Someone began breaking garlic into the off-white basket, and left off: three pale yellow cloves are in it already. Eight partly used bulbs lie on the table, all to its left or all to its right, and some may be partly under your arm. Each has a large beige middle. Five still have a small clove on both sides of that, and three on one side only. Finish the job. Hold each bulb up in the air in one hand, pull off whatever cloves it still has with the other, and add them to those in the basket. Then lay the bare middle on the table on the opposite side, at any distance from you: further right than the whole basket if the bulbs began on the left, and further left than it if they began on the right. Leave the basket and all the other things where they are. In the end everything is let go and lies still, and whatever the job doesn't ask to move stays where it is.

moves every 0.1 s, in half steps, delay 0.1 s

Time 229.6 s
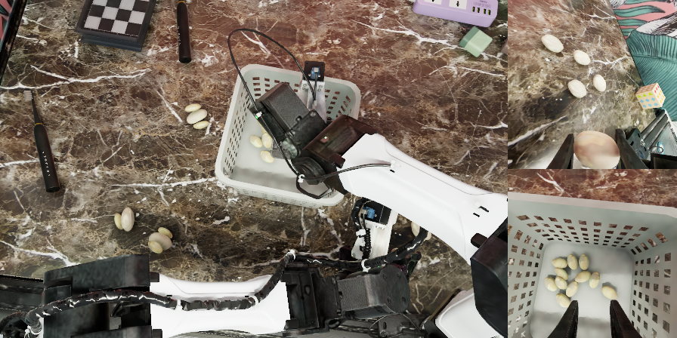C571 R521694336501584554600504493029 L559697289569556545572445458037

R491406473500476514500 L511526569521502526490
R491412463498474514500 L512528567522506528490
R494408454496472515500 L522530576524506529490
R494416465500476514500 L510530563519504526490
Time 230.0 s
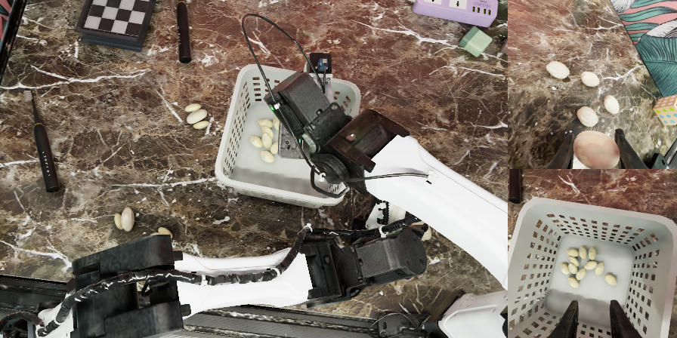C571 R520685332491585551600509501029 L562698299565558548576455453037

R494420467502476516500 L508540562520504528490
R496432464500474516500 L509546557520506530490
R496436464500474516500 L516548561520506530490
R495440472502476514500 L506544552517504526490
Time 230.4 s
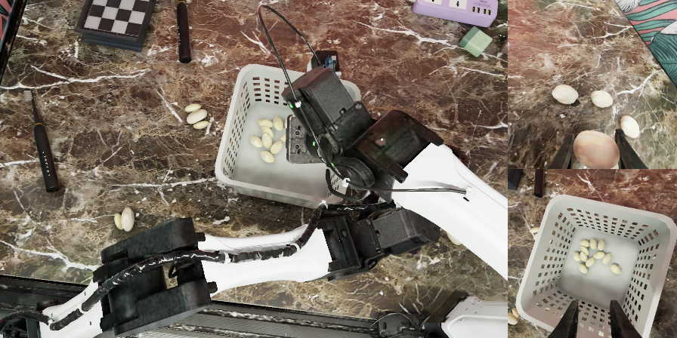C571 R520677327481586548598516510029 L566702309561560551578467447037

R492450483503482512500 L494548535515502524490
R493458491505488507500 L492548519515502522490
R494462497505492507500 L495546511515502520490
R494462499507494507500 L493542511514500518490
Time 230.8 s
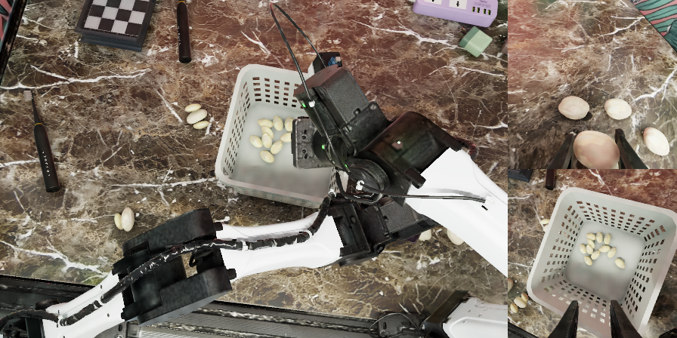C571 R520675325475586544597520515029 L568708314557563553578478442037

R494460501509494507500 L491530511512496515490
R494460503509494507500 L491524509509494511490
R496464502509496505500 L491520509509494509490
R498476500506496503500 L491522507507494509490
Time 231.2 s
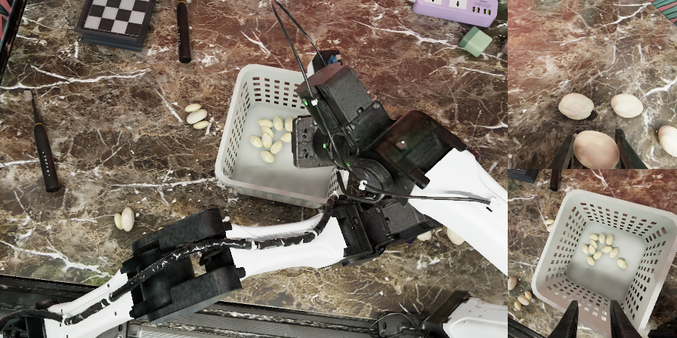C571 R519673325473585545596521517029 L568713315555565553578483440037

R500492500 L489526507507494509490
L489526505505492507490
R500504500 L489524505505492507490
L489520505505492507519
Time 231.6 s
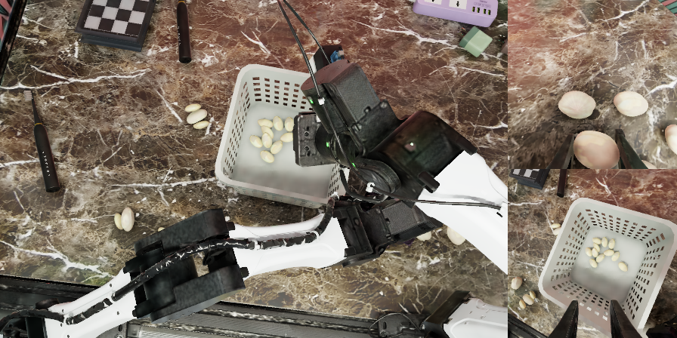C571 R519670325471584547596522519029 L567715315554565553578485439037

L491516505505492505519
L491512507507492505517
L491512507507492505500
L491512507507492505500
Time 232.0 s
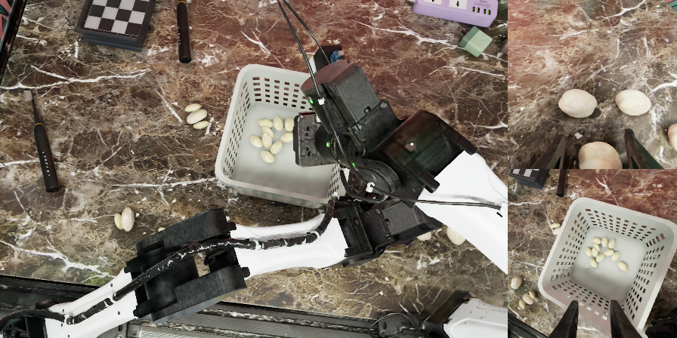C571 R519670325471584547596522519029 L567715315554566553578485439054

L491512505507492505500
L493510505504494503500
L494506503
L496502502
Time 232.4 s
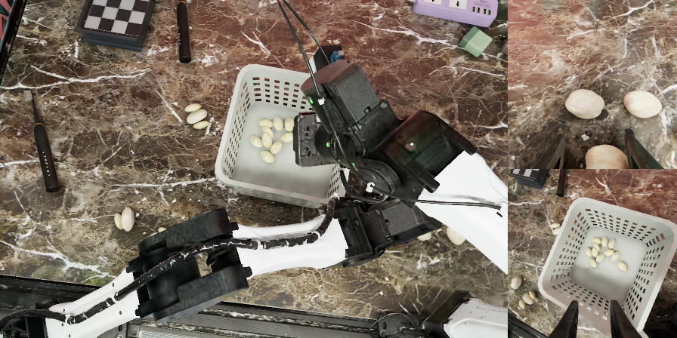C571 R519670325471584547596522519029 L566717316551566556580488441054

hold
hold
hold
hold
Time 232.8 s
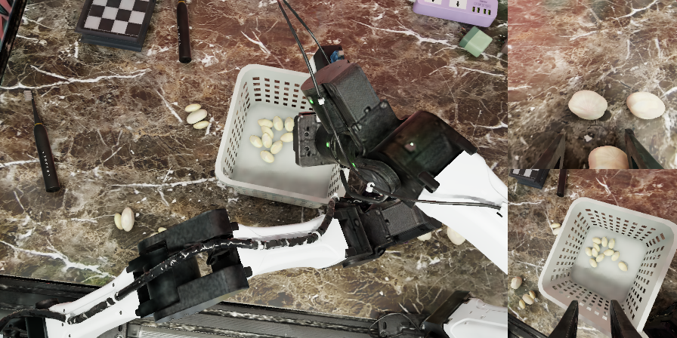C571 R519670325472584547596522519029 L566717317550565557581489442054

hold
hold
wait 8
L497470494496500502500
L493440493495500505500
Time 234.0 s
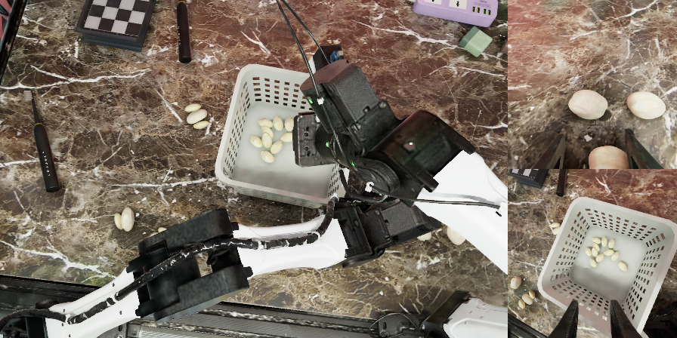C571 R519670325472584547596522519029 L566717317550565557581488442054

L478426470487500508500
L466412452483500510500
L462402440481498506500
L455416431481498506500
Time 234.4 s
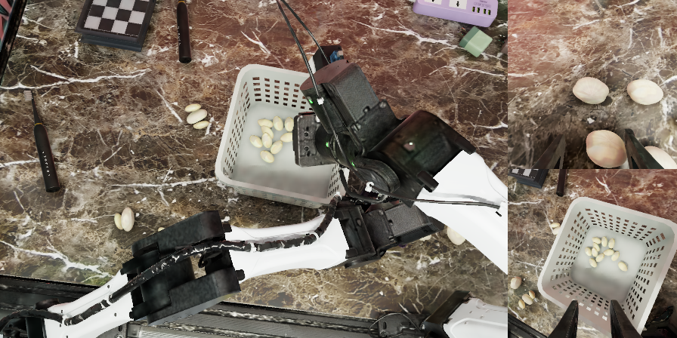C571 R519670325472584547596522519029 L562713313546571553581490443054

L443446429479498509500
L428474426477496513500
L415486436478496515500
L410478445477496513500
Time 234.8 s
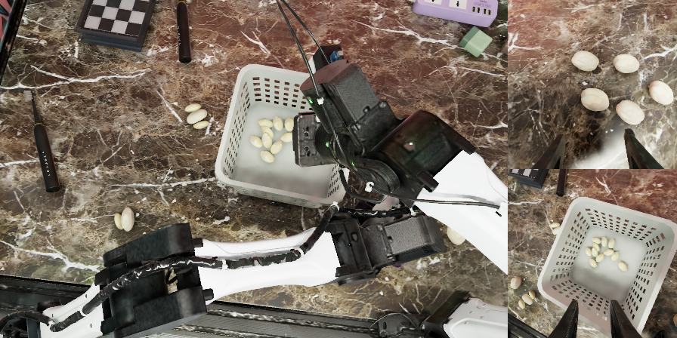C571 R519670325472584547596522519029 L555708301543578546582488444054

L410466455479496511500
L411456463481496506500
L409456469481496506500
L404462472479496509500
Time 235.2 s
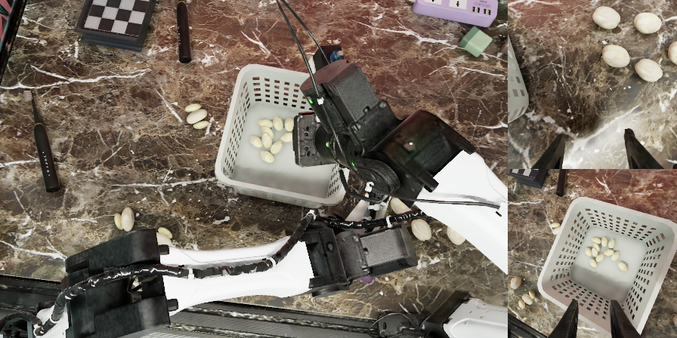C571 R519670325472584547596522519029 L542707294536585538584488447054

L404466474479496511500
L401468478477496513500
L397470483478494515500
L395470481478494515500
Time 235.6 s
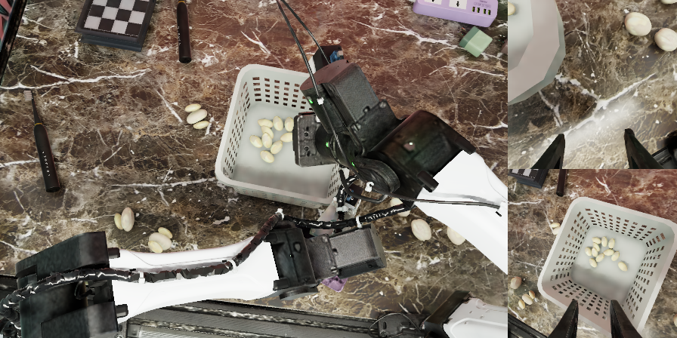C571 R519670325472584547596522519029 L529704290532590529585487449054

L392472477478496515500
L392474475478496515500
L392474475478496515500
L392476473478496517500
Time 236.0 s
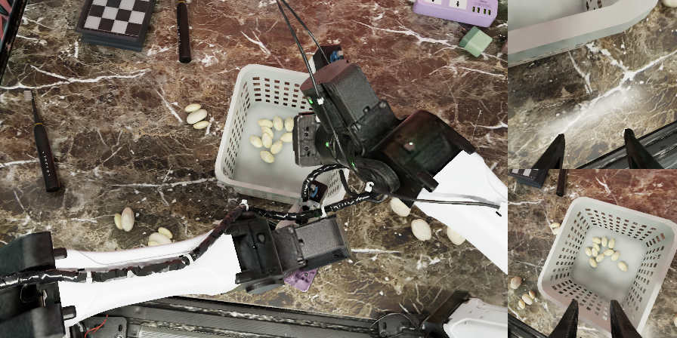C571 R519670325472584547596522519029 L514702287525594521587487453054

L390476473478496517500
L388478474478498517500
L386480474478498517500
L386480474478500519500
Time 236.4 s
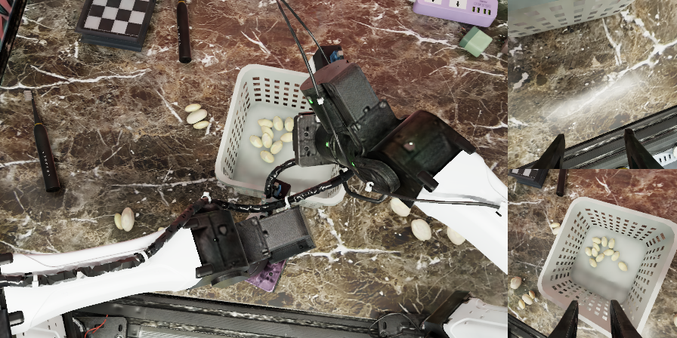C571 R519670325472584547596522519029 L500700284519597512589488457054

L387484480478500519500
L386488488478500519500
L384490492476502521500
L390496506476502521500
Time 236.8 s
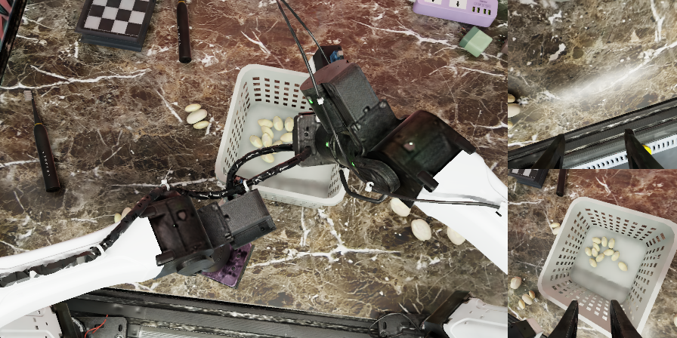C571 R519670325472584547596522519029 L483699284511599502592490462054

L395500517476504519500
L400504523476506519500
L410510525476508519500
L424516522476510517500
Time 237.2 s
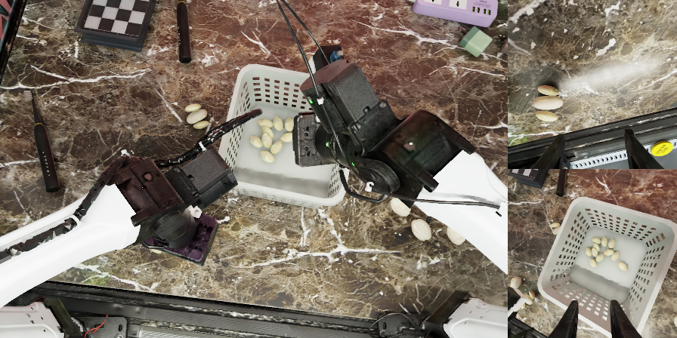C571 R519670325472584547596522519029 L472700291506600496594493466054

L438520518476510517500
L449512514479510513500
L465500506485510508500
L474500501487508508500
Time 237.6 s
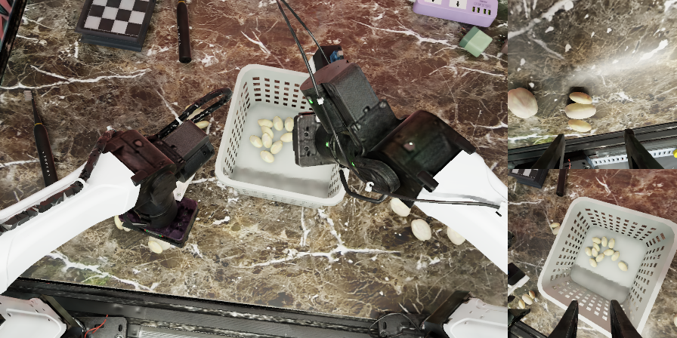C571 R519670325472584547596522519029 L463705296498599486594497465054

L482500498487506508500
L483504496487504510500
L483504496487502510500
L485500496489500507500
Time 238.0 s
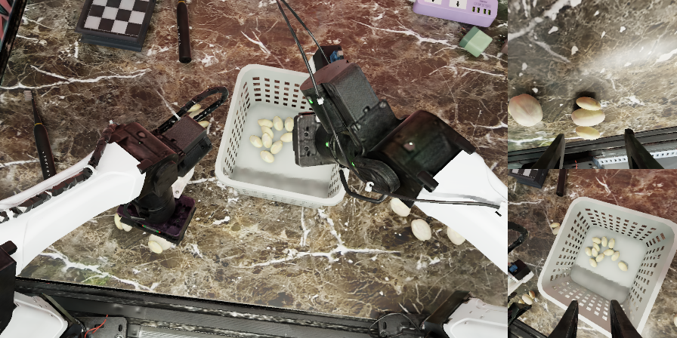C571 R519670325472584547596522519029 L461708297495598482593498463054

L486500498491500507500
L488500498491500507500
L488498498491500505500
L490494499493500505500
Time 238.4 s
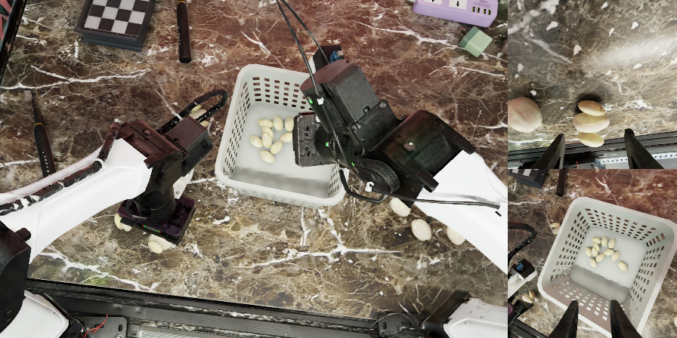C571 R519670325472584547596522519029 L460711297492597478593499464054

L492488501
L494486499
L494486499
L494486497
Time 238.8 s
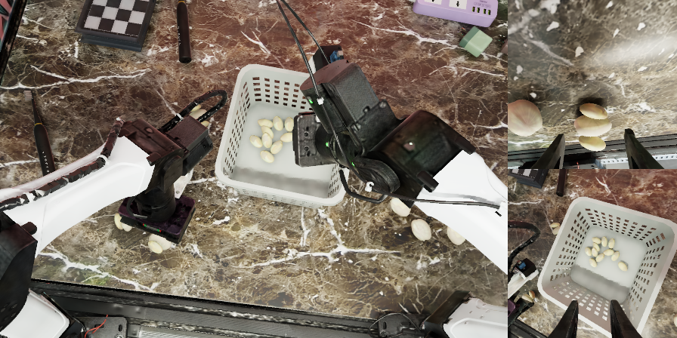C571 R519670325472584547596522519029 L460711297492597477593500464054

L491486495
L491490493
L491494493
L495496495
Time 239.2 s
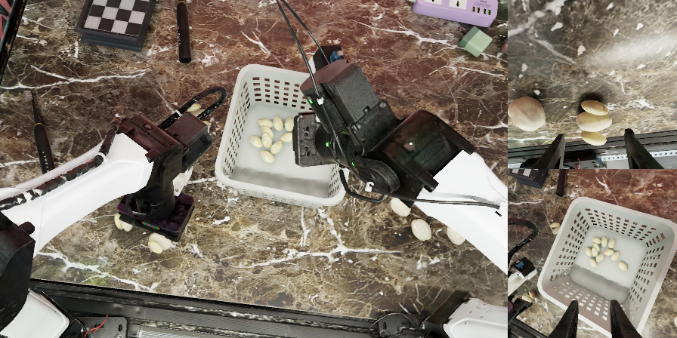C571 R519670325472584547596522519029 L459710297491597476593500464054

hold
hold
hold
hold
